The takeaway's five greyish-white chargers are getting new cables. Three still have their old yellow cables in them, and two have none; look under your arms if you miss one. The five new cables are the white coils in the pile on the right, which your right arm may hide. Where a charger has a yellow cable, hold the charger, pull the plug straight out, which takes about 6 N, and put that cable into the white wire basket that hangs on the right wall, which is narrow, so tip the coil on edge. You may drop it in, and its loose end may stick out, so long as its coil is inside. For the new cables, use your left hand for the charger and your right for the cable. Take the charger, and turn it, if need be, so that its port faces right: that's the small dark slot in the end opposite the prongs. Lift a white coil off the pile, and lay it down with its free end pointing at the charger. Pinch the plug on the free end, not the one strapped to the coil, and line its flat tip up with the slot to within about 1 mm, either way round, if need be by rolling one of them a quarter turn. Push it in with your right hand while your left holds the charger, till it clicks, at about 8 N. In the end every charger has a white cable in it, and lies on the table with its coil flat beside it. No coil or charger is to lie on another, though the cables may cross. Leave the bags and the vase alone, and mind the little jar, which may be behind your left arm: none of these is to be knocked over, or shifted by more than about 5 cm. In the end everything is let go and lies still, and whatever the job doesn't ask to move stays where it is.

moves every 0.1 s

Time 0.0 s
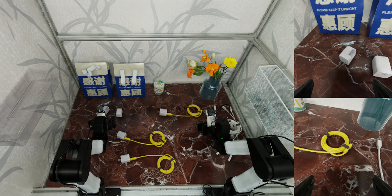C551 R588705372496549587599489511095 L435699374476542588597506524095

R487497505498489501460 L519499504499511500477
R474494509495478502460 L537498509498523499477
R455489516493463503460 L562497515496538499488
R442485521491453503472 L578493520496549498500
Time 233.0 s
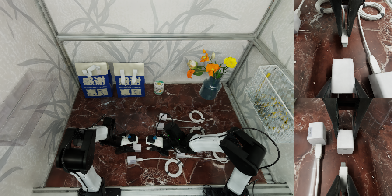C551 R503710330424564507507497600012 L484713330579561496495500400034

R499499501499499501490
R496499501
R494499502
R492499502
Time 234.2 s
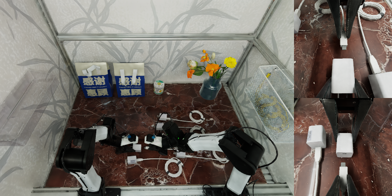C551 R502709330423563506505497600012 L484713330579561496495500400034

R491503503
R492503503
R492503503
R493503503
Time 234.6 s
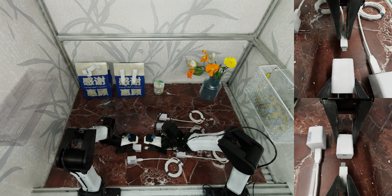C551 R501709330423563506505497600012 L484713330579561496495500400034

R493503503
R494503503
R494503503
R495503502
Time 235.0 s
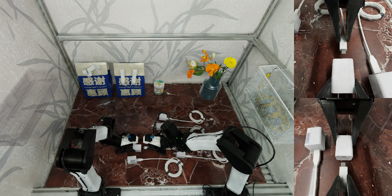C551 R500710331423564506506497600012 L484713330579561496495500400034

R497502501
hold
hold
hold
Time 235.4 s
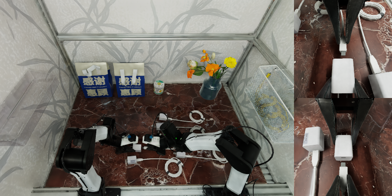C551 R499710331424564507507498600012 L484713330579561496495500400034

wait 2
R499498500
R499498501
R498498501
R498498500
R498500499
R499500499
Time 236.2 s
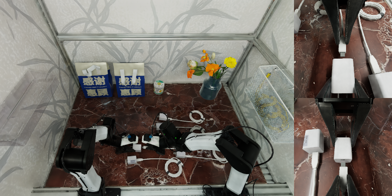C551 R498709331423564507506497600012 L484713330579561496495500400034

R499501500
R499500500
R499500500
R499501500
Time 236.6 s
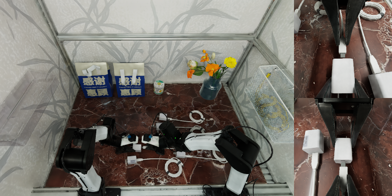C551 R498709331423564507506497600012 L484713330579561496495500400034

R499500500
R499501500
R499500499
R499500500
R499501500
R499501500
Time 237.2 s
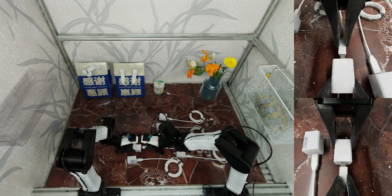C551 R497709331423564507507497600012 L484713330579561496495500400034

R499501500
hold
R498500500
hold
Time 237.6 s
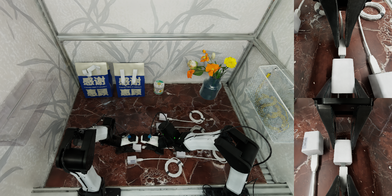C551 R497710331423564507507497600012 L484713330579561496495500400034

hold
R499500500
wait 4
R493498498501499501490 L502500499499500499490
R486495496501498503490 L504500497499501498490
R482491493502496505490 L506500495499502497490
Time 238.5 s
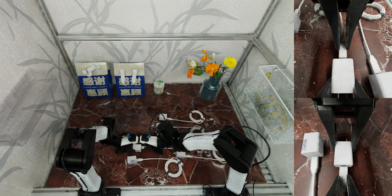C551 R496710331424564507507497600012 L484713330579561496495500400034

R479486491502494508490 L508500493498502497490
R475482488503492510490 L510500491497503496490
R470478485504491512490 L512499489497504495490
R471478486504491512490 L512499489497504495490
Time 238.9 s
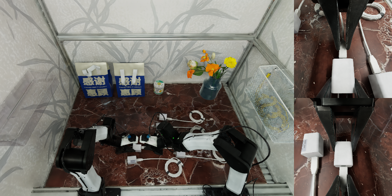C551 R496710331424564507507498600012 L484713330579561496495500400034

R471478486504491512490 L512499489497504495490
R480486491503493508490 L507500492497502497490
R488493496503496505490 L504500496498501498490
R493497498502498502490 L501501498499500499490
R499502501502500500490 L499501500499499501490
R498501501
R498501500
R498501500
R498501500
R498501500
R498501500
R498501500
R498501500
R498501500
R498501500
R498501500
R498501500
R498501500
R493497497502498503490 L502500498499500499490
R487492494502496505490 L505500496499501497490
R481487491503494508490 L508499493498502496490
R475482488504491511490 L510500490497504495490
R470476484505489514490 L513499488497505494490
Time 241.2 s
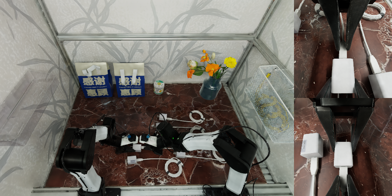C551 R495710331424564507508498600012 L484713330579561496496499400034

R465470480505487517490 L516499485496505492490
R466471481504487517490 L515499486496505493490
R467471481505487516490 L515499486496505493490
R477480487503491511490 L510500490497503495490
R487490494502495506490 L505500494498501498490
R494496498501498503490 L502501497499500499490
R501501501501500499490 L499501500499499501490
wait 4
R500501499500499500524 L500500499499500500519
R500501500500499500524 L500500499499500500519
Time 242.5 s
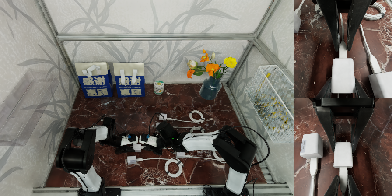C551 R495710331424564507508497600025 L483714331578562496496500400042

R500501500500499500519 L500500499499500500518
R501498501 L503495499499500497500
R501497502 L504493499500500496500
R501497502 L504493499500500496500
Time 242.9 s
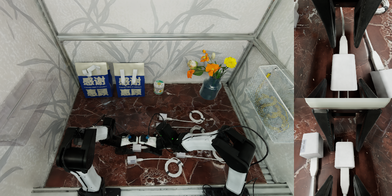C551 R495711331424565507507497600034 L482715331577564497496500400052

R501498501 L504493499500500496500
R507487500 L497482500500500496500
R513476499 L491472500500500497500
R528465498499501498500 L485457501501500501500
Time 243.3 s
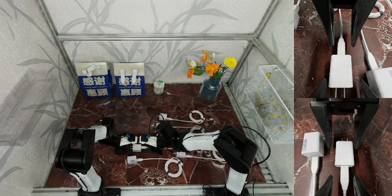C551 R497708331425565508507497600034 L481711330578563496497498400052

R541457499499503496500 L482446504502501504500
R561460498496505490500 L485449500501502507500
R577470495493506484500 L487459494499502510500
R583481492490507480500 L491479489496501509500
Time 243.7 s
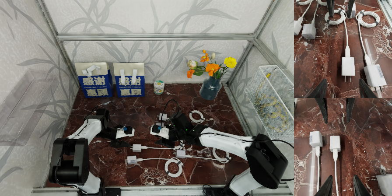C551 R513692336429569515515494599034 L478696333576565499496502400052

R581484490489506479500 L493491490496501507500
R565489487490504482500 L494498493497501505500
R552494486491503485500 L495498498499501504500
R534502484492501489500 L496498500501501504500
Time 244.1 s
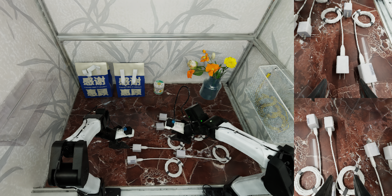C551 R532686337440579515522498598034 L477695330574567496496498400052

R520504485494499492500 L496497502502501503500
R510503489496499495500 L497498502502501503500
R506500493498499497500 L498498501
R505498495
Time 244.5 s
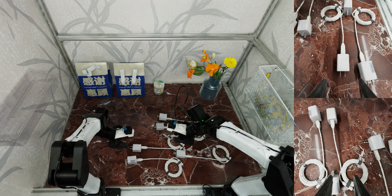C551 R535687334444582512521500598034 L476695331572569496496498400052

R504498496
R503498497
R502498498
R501498499
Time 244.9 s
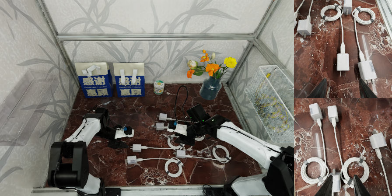C551 R536687333445583511520501598034 L476695331572570496496499400052

hold
hold
hold
hold
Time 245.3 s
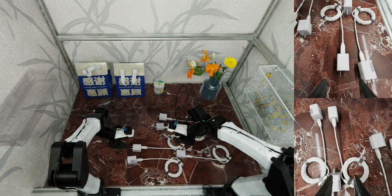C551 R536687333445582511520500598034 L476694331572570496496499400052

hold
hold
hold
hold
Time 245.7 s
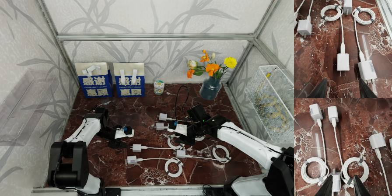C551 R536687333445582511520500598034 L476694331572570496496499400052

hold
hold
hold
hold
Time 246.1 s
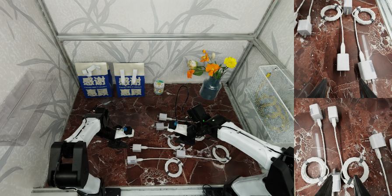C551 R536687333445582511520500598034 L476694331572570496496499400052

done
